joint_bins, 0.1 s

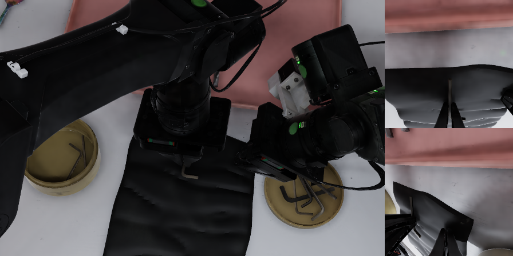R joints 24 101 50 -16 -28 41, 292 -85 18, 10 58 -81, -16 -79 -59, 0. L joints -43 133 109 -70 7 -33, 294 -10 23, -14 -4 -99, -18 -98 6, 3. Camera 3 1 701, 44 -3 -90, -1 -100 3

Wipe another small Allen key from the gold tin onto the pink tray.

128 128 127 129 127 128 0 126 122 118 132 128 126 0
